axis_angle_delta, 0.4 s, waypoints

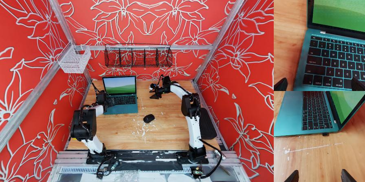R 483 -58 85, 6 81 -58, 100 -4 4, 60. L 423 327 54, 70 3 -71, 18 -97 13, 96. Camera -137 67 870, 65 0 -76, 0 -100 0

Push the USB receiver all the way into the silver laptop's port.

right position: -1.0 -0.6 1.7; rotation: 0.84 0.23 0.49 1.6; gripper: 6.0
left position: -1.8 1.4 4.3; rotation: 0.54 -0.83 0.14 5.0
